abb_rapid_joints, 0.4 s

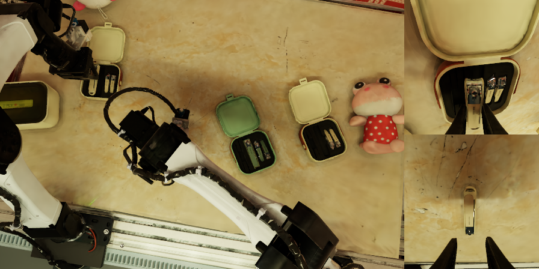R joints 62 125 103 -68 0 62, 199 68 65, -2 1 -100, -2 -100 -1, 33. L joints 10 123 94 -64 13 5, 394 342 47, -2 -22 -97, 9 -97 22, 17. Camera 153 -4 750, 18 3 -98, 16 -99 0
T_ROB_R: MoveAbsJ [61.8,125.2,103.2,-67.9,0.2,61.7], vmax, fine, tool0;
T_ROB_R: g_MoveTo 33.0;
T_ROB_L: MoveAbsJ [9.7,122.9,94.5,-64.2,12.5,4.9], vmax, fine, tool0;
T_ROB_L: g_MoveTo 16.7;

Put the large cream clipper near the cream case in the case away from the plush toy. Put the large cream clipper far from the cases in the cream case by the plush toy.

T_ROB_R: MoveAbsJ [62.1,126.2,103.4,-67.8,0.7,62.4], vmax, fine, tool0;
T_ROB_R: g_MoveTo 33.9;
T_ROB_L: MoveAbsJ [9.5,122.8,94.6,-63.9,15.0,5.4], vmax, fine, tool0;
T_ROB_L: g_MoveTo 1.3;
